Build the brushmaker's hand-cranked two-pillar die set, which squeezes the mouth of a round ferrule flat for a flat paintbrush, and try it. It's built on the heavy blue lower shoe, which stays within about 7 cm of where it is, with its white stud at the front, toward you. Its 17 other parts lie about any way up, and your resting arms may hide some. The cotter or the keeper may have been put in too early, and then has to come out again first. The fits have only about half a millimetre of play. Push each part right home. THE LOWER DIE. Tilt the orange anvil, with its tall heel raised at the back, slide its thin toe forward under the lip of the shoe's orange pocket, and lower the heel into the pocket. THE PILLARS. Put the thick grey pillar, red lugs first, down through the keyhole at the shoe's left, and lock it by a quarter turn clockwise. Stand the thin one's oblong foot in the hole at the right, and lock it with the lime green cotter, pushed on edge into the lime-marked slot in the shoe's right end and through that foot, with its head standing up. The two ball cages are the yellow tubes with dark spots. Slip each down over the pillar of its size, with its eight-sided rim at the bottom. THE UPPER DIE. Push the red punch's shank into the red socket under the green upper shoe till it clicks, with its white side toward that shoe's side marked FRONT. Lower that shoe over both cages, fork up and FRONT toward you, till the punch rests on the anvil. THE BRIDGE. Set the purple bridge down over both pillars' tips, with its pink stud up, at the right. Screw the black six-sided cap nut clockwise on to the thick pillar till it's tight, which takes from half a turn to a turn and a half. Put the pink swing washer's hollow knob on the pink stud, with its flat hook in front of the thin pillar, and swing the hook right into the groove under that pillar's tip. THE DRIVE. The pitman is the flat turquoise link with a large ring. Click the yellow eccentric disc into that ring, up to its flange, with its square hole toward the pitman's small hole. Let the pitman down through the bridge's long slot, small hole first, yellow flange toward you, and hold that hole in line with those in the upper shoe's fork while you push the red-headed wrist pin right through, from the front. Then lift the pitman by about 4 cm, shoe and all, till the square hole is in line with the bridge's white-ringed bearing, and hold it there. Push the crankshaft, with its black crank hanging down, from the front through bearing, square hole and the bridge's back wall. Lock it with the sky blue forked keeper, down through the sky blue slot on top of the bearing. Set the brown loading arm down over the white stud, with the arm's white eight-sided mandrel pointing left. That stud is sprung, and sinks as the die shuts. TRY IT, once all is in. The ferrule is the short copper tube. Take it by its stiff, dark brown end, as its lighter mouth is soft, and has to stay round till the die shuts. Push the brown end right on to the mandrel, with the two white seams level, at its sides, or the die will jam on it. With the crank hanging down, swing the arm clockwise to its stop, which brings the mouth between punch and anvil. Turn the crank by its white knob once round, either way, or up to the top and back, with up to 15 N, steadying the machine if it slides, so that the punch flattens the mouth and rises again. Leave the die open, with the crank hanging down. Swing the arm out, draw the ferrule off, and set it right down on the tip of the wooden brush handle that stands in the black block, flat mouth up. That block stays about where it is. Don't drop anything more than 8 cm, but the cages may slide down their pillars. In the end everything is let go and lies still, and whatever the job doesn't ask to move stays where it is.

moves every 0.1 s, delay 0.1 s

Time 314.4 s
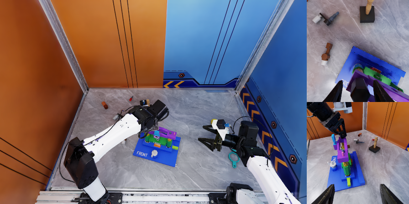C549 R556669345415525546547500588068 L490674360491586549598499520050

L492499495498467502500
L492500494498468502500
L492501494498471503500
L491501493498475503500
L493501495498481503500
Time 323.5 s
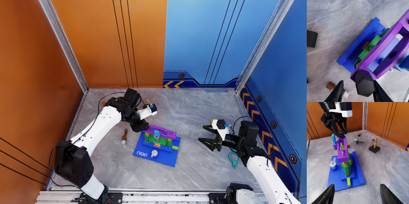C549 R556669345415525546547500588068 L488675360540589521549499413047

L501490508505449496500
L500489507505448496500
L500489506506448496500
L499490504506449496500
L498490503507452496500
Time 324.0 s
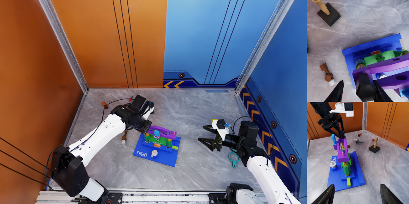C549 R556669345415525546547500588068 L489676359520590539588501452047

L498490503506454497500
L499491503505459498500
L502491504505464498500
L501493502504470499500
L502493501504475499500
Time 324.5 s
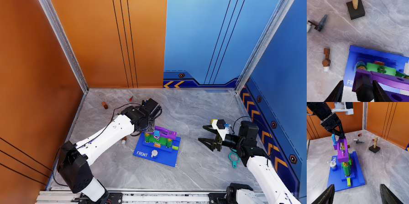C549 R556669345415525546547500588068 L489675359500589546600501498047

L504493502504482499500
L505494502504488499500
L505494501504493499500
L505494501504495500500
L505493501504497500500
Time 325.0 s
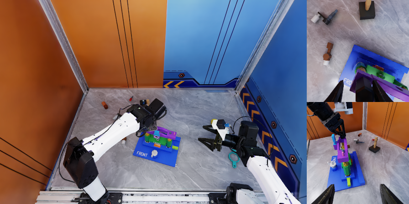C549 R556669345415525546547500588068 L489675360492588546599501515047

L505493501504498500500
L505494501504499500500
L506494502504499500500
L505494502503499500500
L503496502
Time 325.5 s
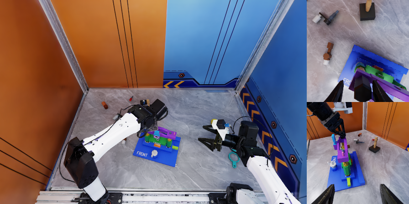C549 R556669345415525546547500588068 L489674359491588547599501516047

hold
hold
hold
hold
hold
L500501499499501500460
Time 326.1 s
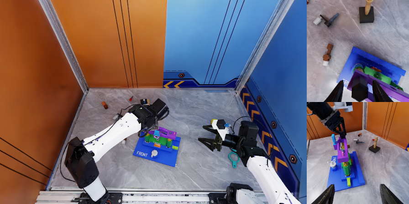C549 R556669345415525546547500588068 L490673360491587549598501518047

L500501499500501500460
L500501499500501500472
L500501499499500500480
L499501500499500500480
L499501500499500500480
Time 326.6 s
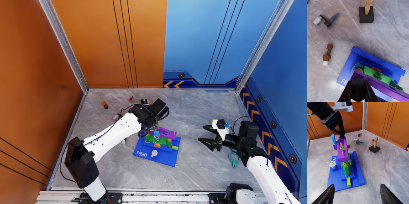C549 R556669345415525546547500588068 L490673360491587549598500517021

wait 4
L505502501500507499490
L509503503501514499490
L510503502501523499490
L509503500500530499490
L508503499500535499490
L509503498499538500490
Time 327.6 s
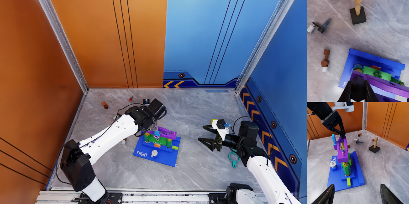C549 R556669345415525546547500588068 L491673361500586551600501499021

L509503496499539500490
L508503496499540500490
L507504494500540500490
L507504493500540500490
L506504492500540500490
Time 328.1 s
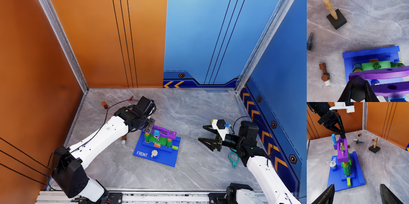C549 R556669345415525546547500588068 L492673360521586546591501458021

L505504492500540500490
L504504491500540500490
L504504490500540501490
L503504490500540501490
L503504490500540502490
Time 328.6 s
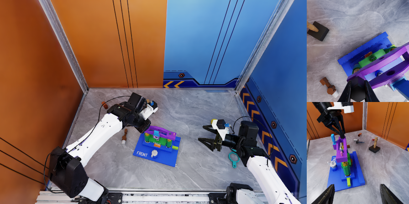C549 R556669345415525546547500588068 L492673360538586534566500425021

L501504490500542502490
L500500500500500500490
L500500500500500500490
L499501499500497500490
L498501500
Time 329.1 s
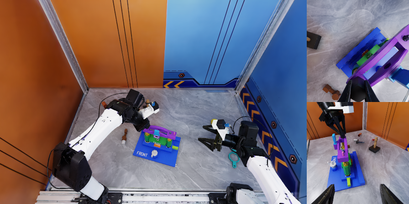C549 R556669345415525546547500588068 L492673360543586525552499415021

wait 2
L499501497500505500490
L500501495500511500490
L500501495500515500490
L500501495499517500490
L500500500500500500490
L500500500500500500490
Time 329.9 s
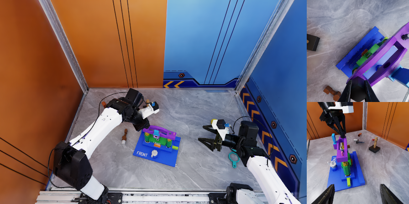C549 R556669345415525546547500588068 L492673360545586523548498412021

hold
L499501499
hold
R503502504494503501474 L499501499500500500523
R505503507488506502474 L499501499500500500523
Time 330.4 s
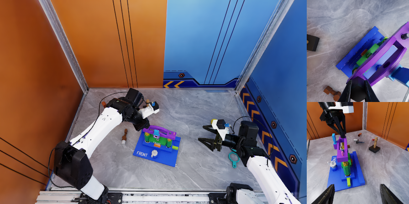C549 R556669345415525546547500588068 L492673360545586522548498412021

R510504514479510504486 L499501498499500500520
R513502520473514505500 L500498498
R519503528466519506500 L498491497500501499500
R522506531461523506500 L494487494499501500500
R526509532457526507500 L492477492500502499500
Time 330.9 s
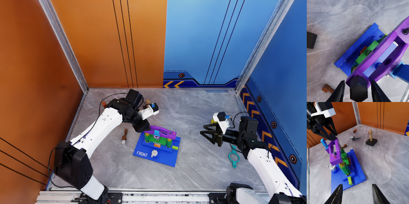C549 R559670352419533548557525578042 L491675358543588520548496412043

R529511531455528507500 L491467492502503497500
R531514529455529508500 L489462492504507492500
R531516527455529508500 L488462491504510487500
R532519523455530507500 L479473489505513478500
R533520521455531507500 L473482487507515470500
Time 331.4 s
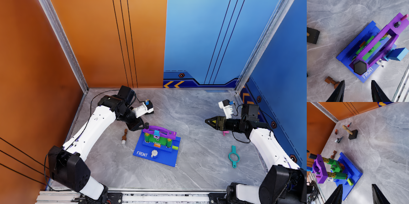C549 R570673366431552551572561534042 L484668357547586519547494412043

R534521518456532506500 L467492483511514465500
R534522515456533505500 L469493482517512462500
R535524511457533504500 L474489484524509463500
R536524508457534503500 L477485486529505464500
R537526504457535502500 L481482489530502470500
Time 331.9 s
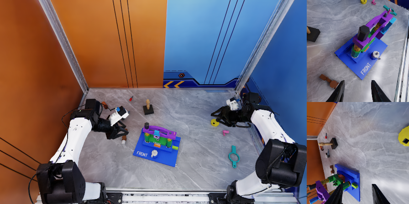C549 R583680375445572542568568473042 L465671350574563523543483411043

R536526501457535502500 L484482490530499474500
R536528497457536500500 L489482492527499480500
R536528494458536499500 L491483493524498483500
R537528490458536497500 L494483495520498487500
R537527487458536497500 L495486496516498490500
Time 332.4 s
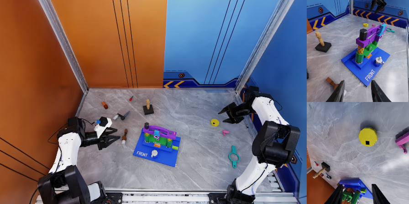C549 R595687380457586528547548426042 L456672346583538540546492412043

R535526484461534495500 L498487498512499493500
R533525482462532495500 L500488500509500495500
R528522480466528494500 L502488500507501496500
R525519480469525494500 L502489500506501496500
R520516480474520495500 L502489500506501496500
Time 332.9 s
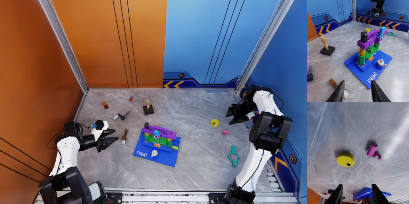C549 R608696381467594506513511401042 L454672345584530546549497413043

R517514481477517495500 L502489500505501496500
R513511484482512496500 L502491500505501497500
R510510486485509497500 L501494500503501498500
R506507487488505498500 L500496500
R504505487491503499500
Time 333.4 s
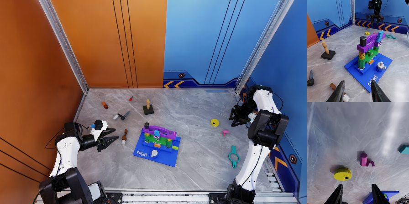C549 R615701380471596494493492401042 L455669344585525546548500412043

R502504487492502500500
R502504487492501500500
R502504487492501500500
R501504488492501500500
R501503490494501500500
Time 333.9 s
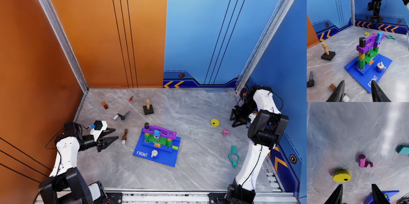C549 R615701379471595491491488401042 L455669344585525546547500412043

R501502494496501500500
R501500496
hold
hold
hold
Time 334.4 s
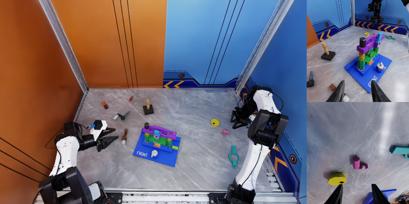C549 R615702376471595487490484402042 L455668344585525546547500412043

hold
R500507505502500498500
R500513509504500496500
R497524508504500496500
R495530505504500497500
R492527504504500497500
R491521506505499497500
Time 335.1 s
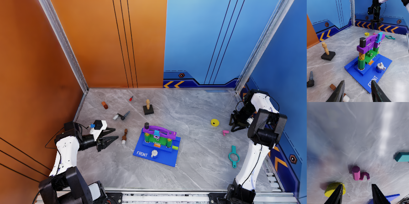C549 R615710375472595485488482402042 L455668344585525546547500412043

R492514507506499497500
R493511507506499498500
R494508504505499498500
R494505503504499499500
R494500504504498499500
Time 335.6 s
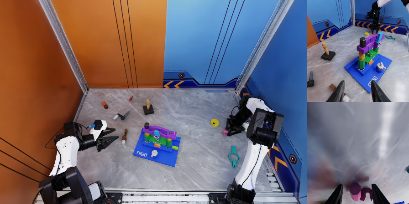C549 R613718374473595485488481403042 L455669344585525546547500412043

R494500504504498499500
R494500504503498499500
R494500504503498499500
R494500504503498499500
R494500504503498499500
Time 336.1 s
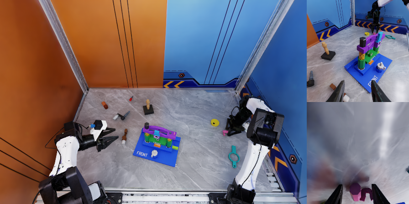C549 R613718374473595486488482402042 L455669344585525546547500412043

R495500504503499500500
R496500503
R497499502
R497499502
R497499502
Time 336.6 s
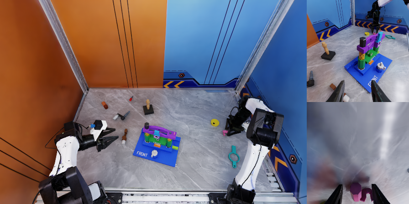C549 R613718374475596487489483402042 L455669344585525546547500412043

R497500502
R498499501
hold
hold
hold
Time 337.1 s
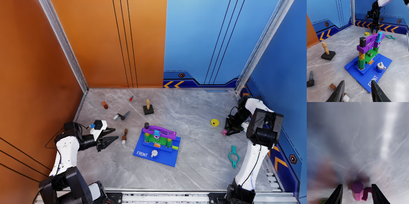C549 R612718375474596488489485402042 L455669344585525546547500412043

hold
R501499499500500499460
R501499499500500499460
R502498499500500499480
R502498500500500499486
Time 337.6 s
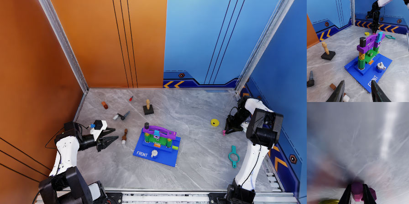C549 R611719375474596488489485402015 L455669344585525546547500412043

R502498500500500499486
R502498500500500499486
R502498500
R501498500
R501498500
R501498500
R501498500
R501498500
R501498500
R501498500
R501498500
R501498500
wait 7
R499493497499500501490
R498486495497500501490
R498476498500498502490
